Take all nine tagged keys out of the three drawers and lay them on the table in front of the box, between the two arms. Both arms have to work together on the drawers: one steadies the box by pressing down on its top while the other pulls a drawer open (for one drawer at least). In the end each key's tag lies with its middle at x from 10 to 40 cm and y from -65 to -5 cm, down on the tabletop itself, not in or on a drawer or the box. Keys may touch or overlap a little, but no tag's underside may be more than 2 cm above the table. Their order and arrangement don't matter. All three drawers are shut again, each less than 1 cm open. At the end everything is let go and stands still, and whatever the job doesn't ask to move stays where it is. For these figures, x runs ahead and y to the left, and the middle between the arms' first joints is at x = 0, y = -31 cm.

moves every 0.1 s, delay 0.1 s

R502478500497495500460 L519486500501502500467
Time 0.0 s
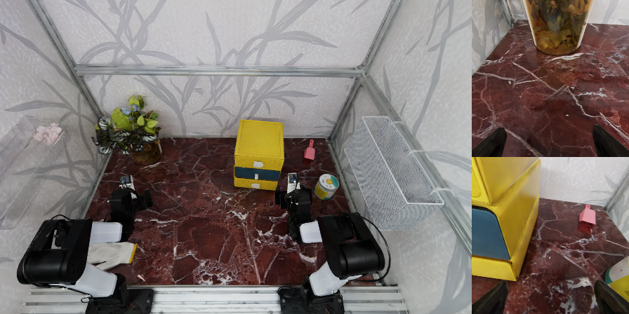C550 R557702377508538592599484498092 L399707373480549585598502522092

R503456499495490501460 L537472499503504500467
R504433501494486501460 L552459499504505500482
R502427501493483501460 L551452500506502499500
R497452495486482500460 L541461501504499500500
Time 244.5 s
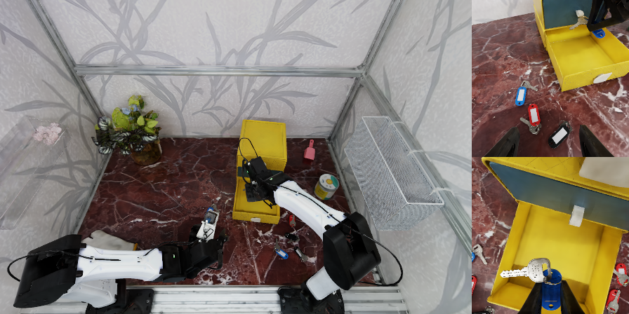C550 R520693365494588547598498517021 L484694330529552580594501465064

R499498501
R499498501
R499498501
R499498501
R499498501
R499498501
R499498501
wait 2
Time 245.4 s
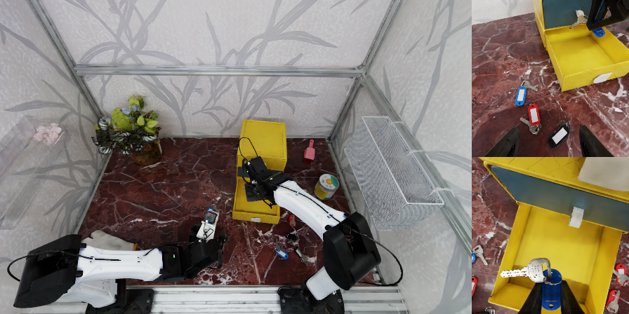C550 R520692365493588548599498517021 L484694330529552580594501465064

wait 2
R501500485498493499500
R502500470497487498500
R503502465496486498500
R504509456493483496500
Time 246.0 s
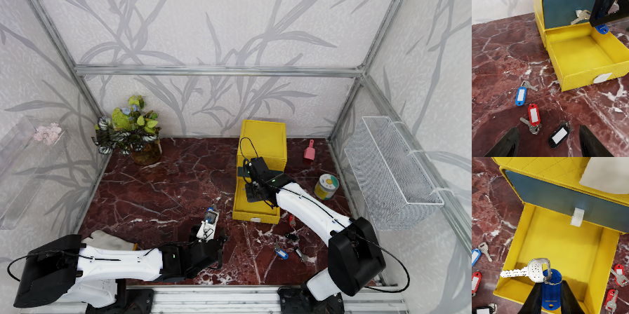C550 R520688361489586550597499524021 L484694330529552580594501465064

R505515452490481494500
R505518455490482494500
R505516452489481493500
R505515450490480493500
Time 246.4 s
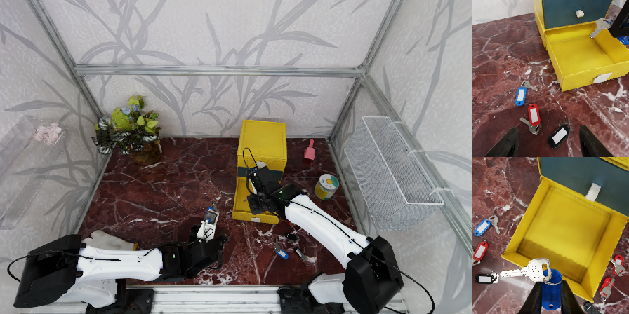C550 R520688350485588545592497538021 L484694330529552580594501465064

R505516454490482494500
R507517451489481493500
R508517449489479493500
R507517455489482493500
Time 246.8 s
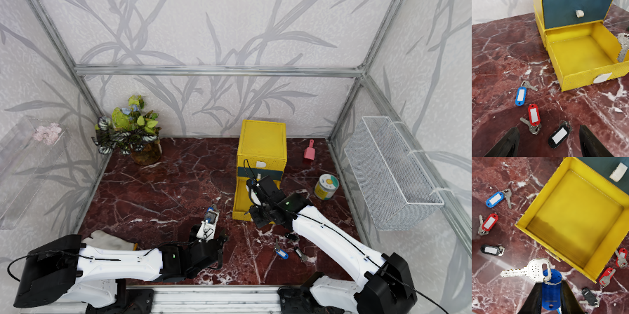C550 R521688338480590539584495554021 L484694330529552580594501465064

R508524457489480493500
R507530460488479492500
R507545464487475491500
R506552470486474491500
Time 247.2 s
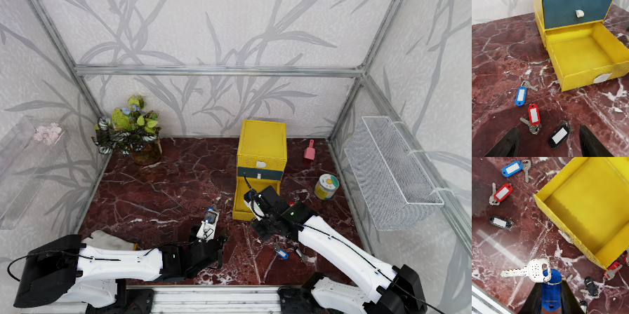C550 R522692329479593530573494568021 L484694330529552580594501465064

R504541480489480493500
R501542487490481495500
R500541493492482496500
R502543493491483496500
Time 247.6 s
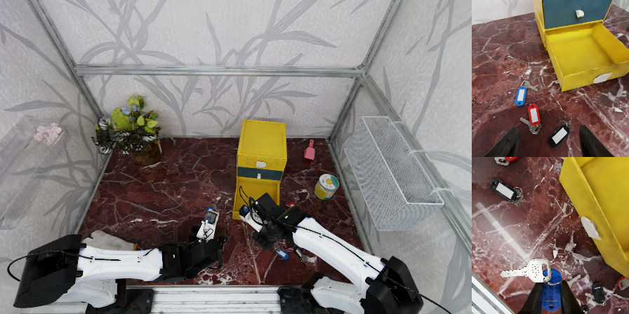C550 R522703325480596520558495581021 L484694330529552580594501465064

R502540492492485496500
R501534492493488498500
R502530492494490499500
R503528491493492499500
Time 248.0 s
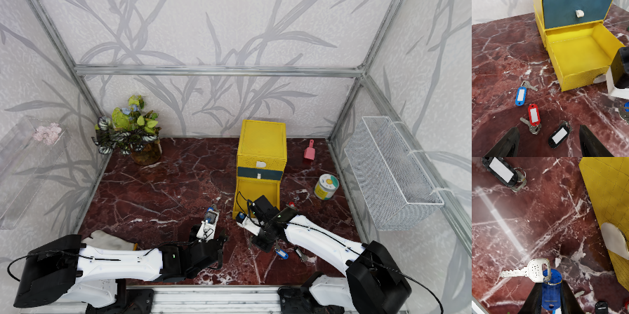C550 R522711325481597515548496588021 L484694330529552580594501465064

R504525490493494498500
R504520490493495499500
R505519489493497499500
R506520488493498499500
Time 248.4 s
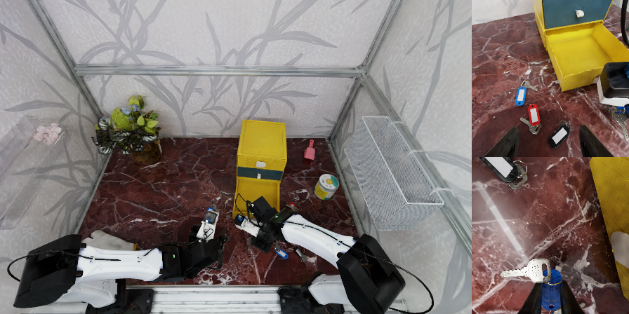C550 R521714326480597514545496589021 L484694330529552580594501465064

R507523487493498498500
R507524486492498498500
R507521487493499498500
R506517487493499498500
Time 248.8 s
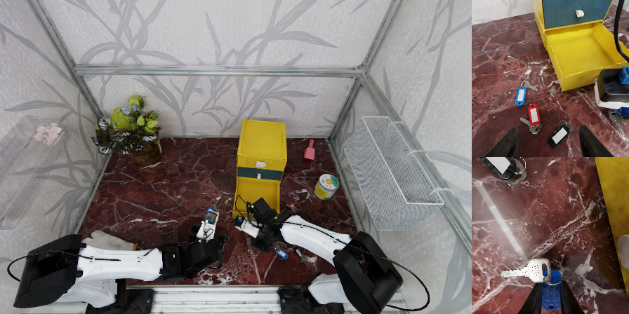C550 R521717326481597514544496590021 L484694330529552580594501465064

R506515487493499498500
R507514487493499498500
R508514486492499498500
R508514486492499498500
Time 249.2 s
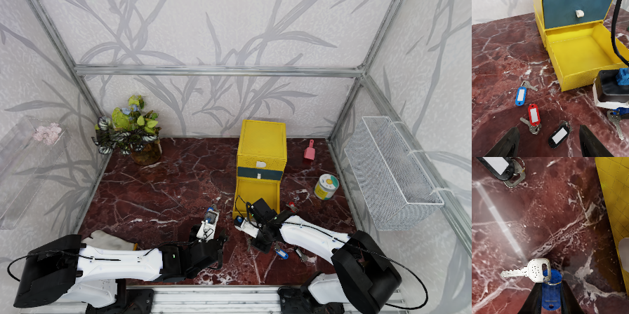C550 R521718326480597514544496590021 L484694330529552580594501465064

R507512487493499498500
R505507491495499499500
R502503495
R502501497
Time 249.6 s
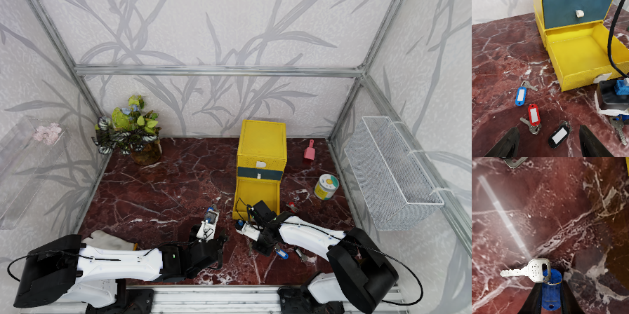C550 R522721323481598509543500590021 L484694330529552580594501465064

R502501498
R501501498
R501501499
hold
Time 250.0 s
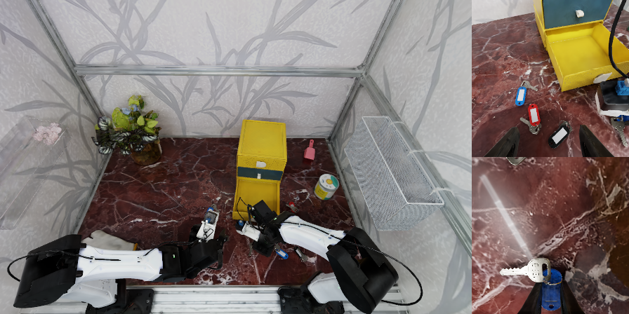C550 R523721323481598508543501590021 L484694330529552580594501465064

hold
hold
hold
hold
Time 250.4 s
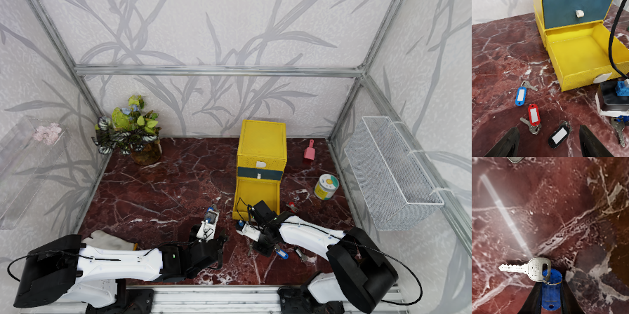C550 R523721323481598507543501590021 L484694330529552580594501465064

hold
hold
hold
hold
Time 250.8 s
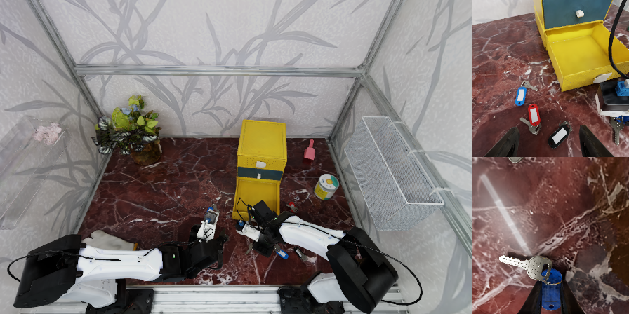C550 R523721323481598507543501590021 L484694330529552580594501465064

hold
hold
hold
hold
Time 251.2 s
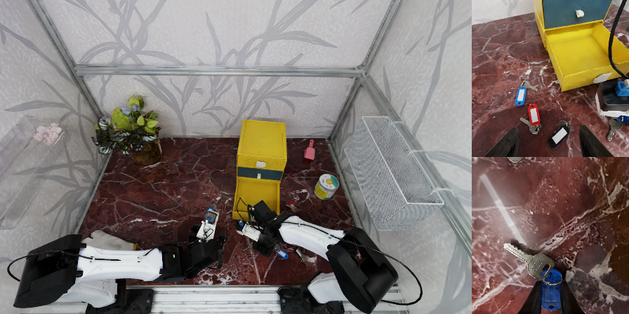C550 R523721323481598507543501590021 L484694330529552580594501465064

hold
hold
hold
hold
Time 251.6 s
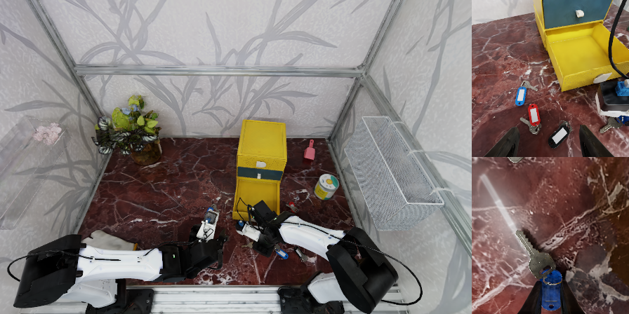C550 R523721323481598507543501590021 L484694330529552580594501465064

hold
hold
hold
hold
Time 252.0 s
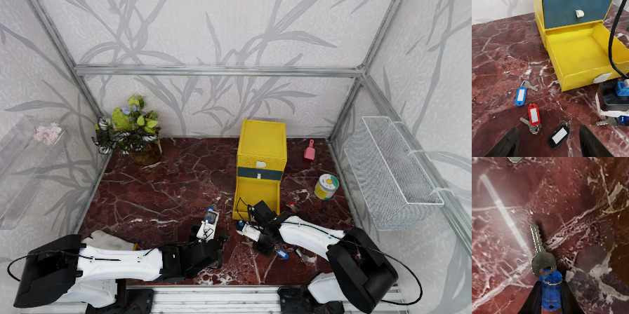C550 R523721323481598507543501590021 L484694330529552580594501465064

hold
hold
hold
hold
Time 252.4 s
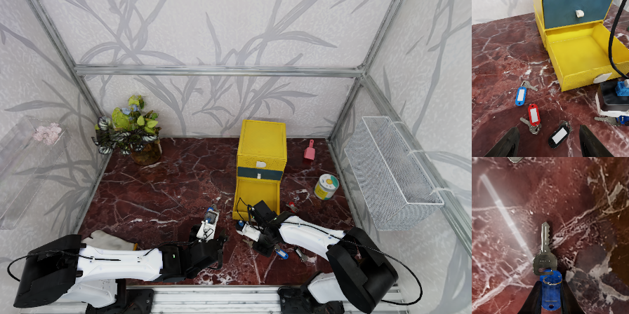C550 R523721323481598507543501590021 L484694330529552580594501465064

hold
hold
hold
hold
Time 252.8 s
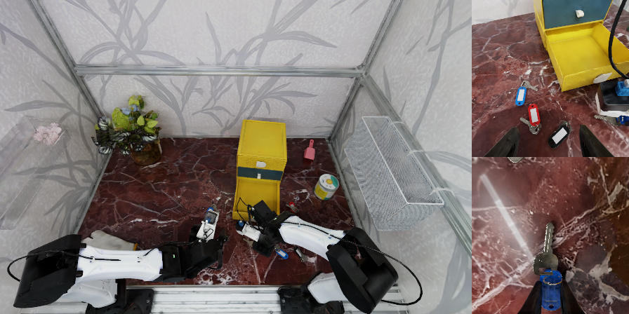C550 R523721323481598507543501590021 L484694330529552580594501465064

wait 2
R500495500501500500527
R500490500501500500527
R503476500501502501516
R505461501503504502500
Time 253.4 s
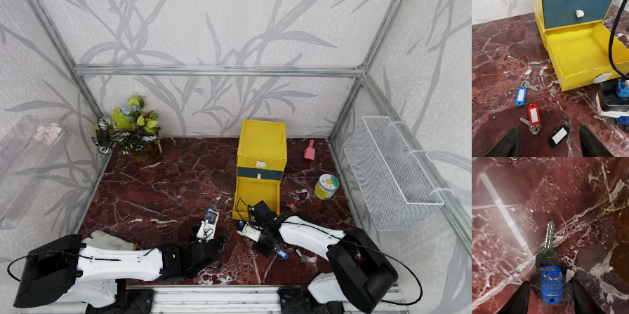C550 R524720322483598506543502590047 L484694330529552580594501465064

R504449503504506503500
R504458503504505503500
R512463500502508502500
R519464497502511502500
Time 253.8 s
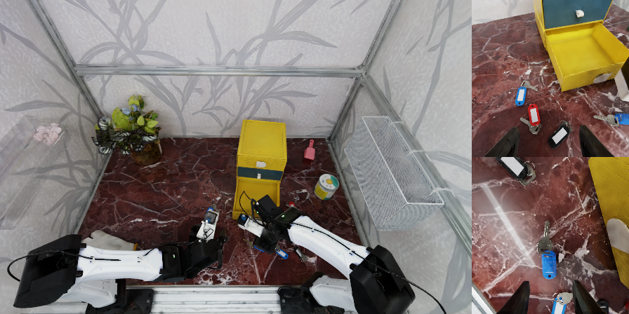C550 R524708323479597512546499589047 L484694330529552580594501465064

R522457499504513504500
R515463501505510504500
R521469504505511505500
R528475505504513505500
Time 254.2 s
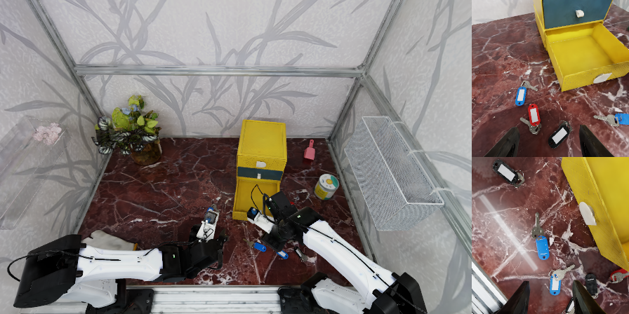C550 R530699323477596519555497583047 L484694330529552580594501465064

R530475506505514506500
R530475507508512507500
R531477509509511508500
R529480510508510508500
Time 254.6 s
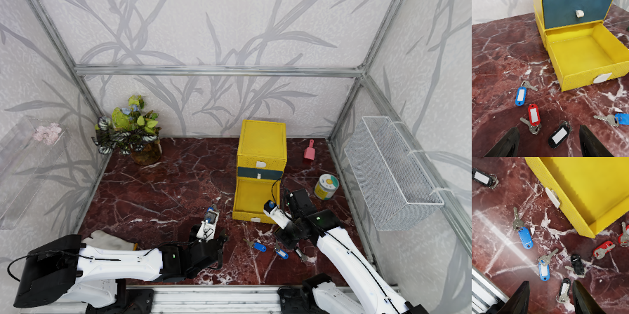C550 R543693326478593530573495569047 L484694330529552580594501465064

R526482509508508507500 L514504499503497499500
R522483508508506507500 L529507499505494499500
R524481509509507508500 L541510500507492498500
R516483508509504506500 L533503503507492496500
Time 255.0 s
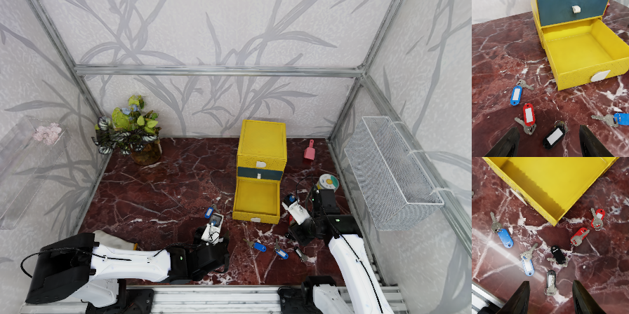C550 R554690329478590538583497556047 L491698329527551582594505466064

R516482509509504506500 L530500505508490494500
R518480511510504506500 L532501505509489494500
R525477513512508507500 L540505503510488495500
R517479512511504505500 L530505502508491496500
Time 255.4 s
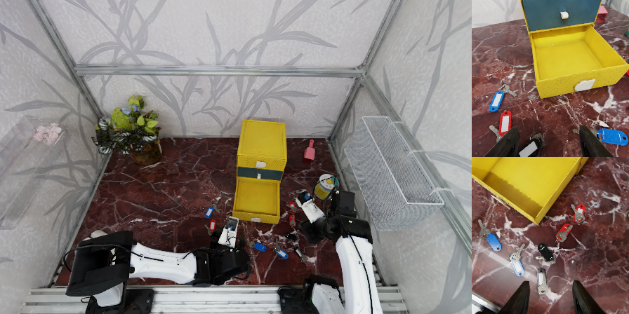C550 R563688331479587545589498545047 L504700330522544587596503474064

R519478514511505506500 L525506507508490497500
R524477517512507506500 L524509512508489498500
R529475518513509506500 L527513513508490498500
R517479515511504504500 L523518519508490500500
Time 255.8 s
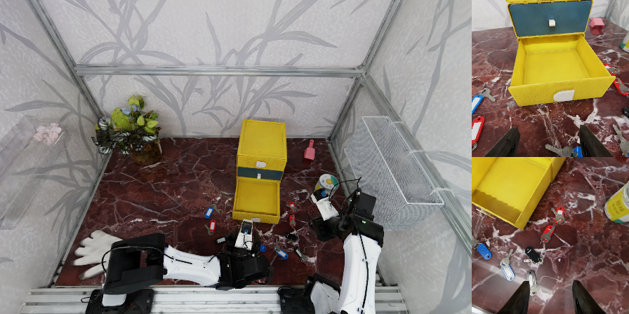C550 R572685333480583552594502533047 L515702332518538591598500481064

R505482512510499502500 L518520525507491500500
R498483509509496500500 L512513522506493500500
R498484509508497499500 L509511527505493499500
R499485508507497499500 L509510529506494500500
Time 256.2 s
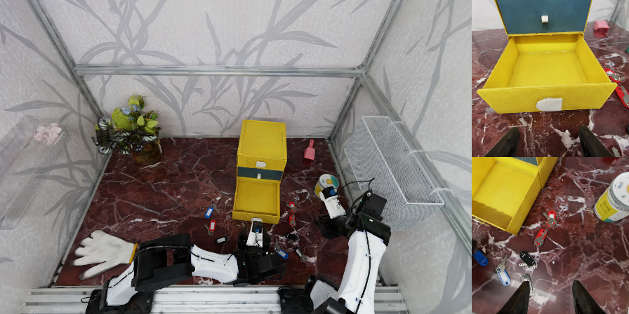C550 R573684334479581554595503532047 L520708337512534593599500487064

R499485508507498499500 L510509533505496500500
R500487506506498499500 L505509534503497502500
R499492504504498499500 L502505539502499502500
R499496502 L505503543
